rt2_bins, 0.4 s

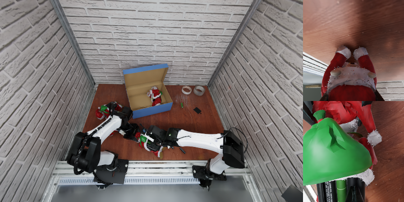R 144 62 99, 24 35 -91, 92 -39 10, 3. L 165 161 91, -13 -55 -82, 97 -24 1, 46. Camera -135 83 886, 61 1 -79, 7 -100 4

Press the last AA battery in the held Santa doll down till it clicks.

0 127 131 170 138 126 128 246 127 128 128 127 129 126 138
